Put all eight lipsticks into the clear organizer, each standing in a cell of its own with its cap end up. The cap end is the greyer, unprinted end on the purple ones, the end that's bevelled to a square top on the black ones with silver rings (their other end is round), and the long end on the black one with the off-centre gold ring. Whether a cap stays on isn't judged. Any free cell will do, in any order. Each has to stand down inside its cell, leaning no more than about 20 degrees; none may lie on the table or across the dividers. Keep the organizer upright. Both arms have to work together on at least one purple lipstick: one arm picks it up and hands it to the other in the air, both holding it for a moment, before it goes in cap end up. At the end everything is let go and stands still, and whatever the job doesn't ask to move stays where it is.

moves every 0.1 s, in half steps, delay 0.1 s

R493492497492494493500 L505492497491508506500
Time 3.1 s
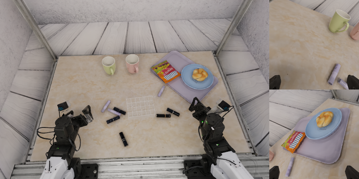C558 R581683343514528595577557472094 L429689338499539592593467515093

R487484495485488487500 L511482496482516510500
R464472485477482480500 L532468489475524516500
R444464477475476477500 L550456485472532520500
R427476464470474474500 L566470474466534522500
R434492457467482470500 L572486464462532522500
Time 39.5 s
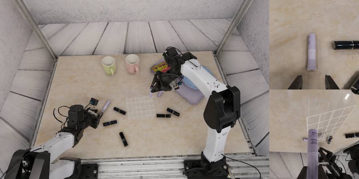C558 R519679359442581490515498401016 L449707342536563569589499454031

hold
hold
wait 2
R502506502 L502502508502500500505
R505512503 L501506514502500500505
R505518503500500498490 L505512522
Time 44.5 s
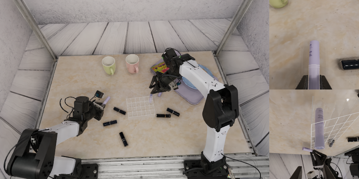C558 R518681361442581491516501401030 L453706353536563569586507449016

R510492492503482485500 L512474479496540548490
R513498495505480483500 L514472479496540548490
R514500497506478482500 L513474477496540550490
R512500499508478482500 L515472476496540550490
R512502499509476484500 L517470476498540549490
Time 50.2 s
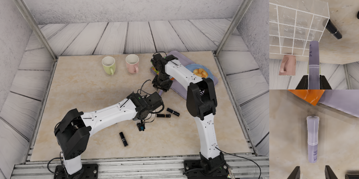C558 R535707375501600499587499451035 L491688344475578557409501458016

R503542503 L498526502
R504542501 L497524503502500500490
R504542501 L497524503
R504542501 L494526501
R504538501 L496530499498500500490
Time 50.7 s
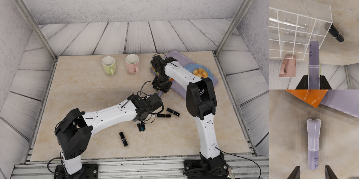C558 R535710375501600500587499451035 L491690344476578558409502458016

R504536501 L496532499
R504532499 L495532497
R504530499 L495532497
R506530499 L498530498
R506530499 L498530498
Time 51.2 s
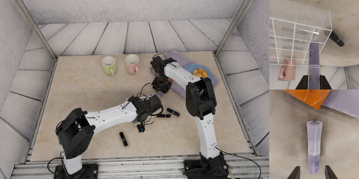C558 R535712375501600500587499451035 L491694344475578557409502458016

R505530497 L498530498
R503526497 L495526497
R504514499 L495520497
L495516497
L495514497
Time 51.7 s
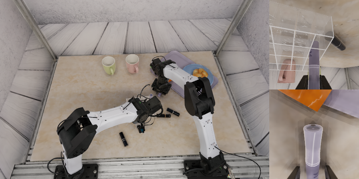C558 R535716375502600498587498452035 L491696344476578557409502458016

L495514497
L495514497
L495510497
L498506498
hold
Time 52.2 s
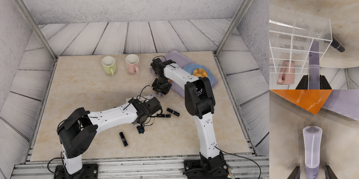C558 R535716375501600498587498451035 L490698344475578557409502458016

hold
hold
hold
R500498500500500500473 L500502498498500500516
R500498500500500500473 L500502498498500500516
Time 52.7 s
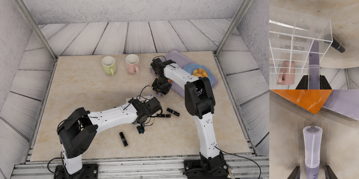C558 R535716375501600498587498451029 L491698344476578557409502458017

R500498500500500500486 L500500498498500500513
R500498500500500500494
R500498500500500500494
R500498500500500500494
hold
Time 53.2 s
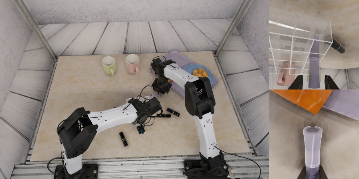C558 R535716375501600498587498451015 L491698343476579557409502458030

hold
R500476500
R500454500
R500446500507494494490
R500446502516486490490 L502498502
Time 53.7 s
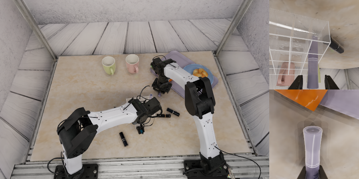C558 R535714375501600497587497451015 L490698343475579556409501458030

R507444496523478483490 L503480503
R511434496530472479490 L503460503
R512426499534468478490 L503436503
R517426503538466478490 L500422500
R525426501538468478490 L495434495498492490500
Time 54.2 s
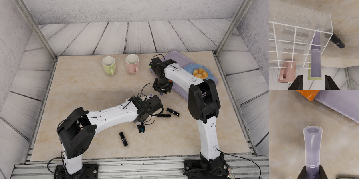C558 R537706372510599507593493463015 L491693344475579556409501458030

R528428498538468478490 L490450492493482479500
R528424498540466477490 L483460489489472470500
R526422497542466477490 L479458490488464462500
R525422495542466477490 L477454488487460456500
R525422495542468477490 L478450484486458454500
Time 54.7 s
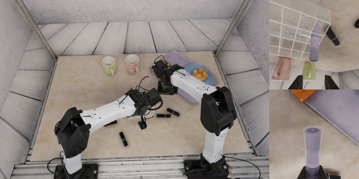C558 R544696366519595525597485481015 L490688343478585548415507448030

R525422491540468477490 L475448481486456454500
R522424489540468477490 L473448479486456454500
R517426486540468477490 L470448476484456454500
R513428483542468477490 L470448474485456456500
R508432482543468479490 L469448472483454457500
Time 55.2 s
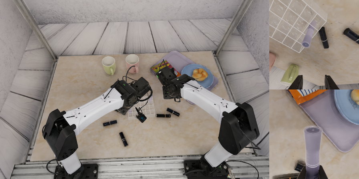C558 R549685359523586546597475499015 L483682341487593535434518427030

R504434481543470479490 L473446471483454457500
R496436480543470479490 L475448470481454457500
R490438480543470479490 L477446470481454459500
R481444477541472479490 L483448467481454459500
R477446476541474481490 L487450466479454459500
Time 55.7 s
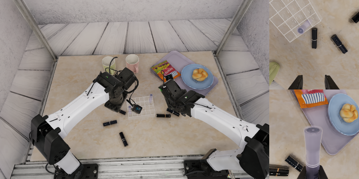C558 R549678351521573565591461515015 L477675337499598521460519410030

R470450474543474483490 L493452465477456460500
R466456473543474483490 L497454466477454460500
R459458472543476483490 L505456464478454462500
R451460474542478485490 L511458463476454462500
R445464473542478487490 L517458466476454462500
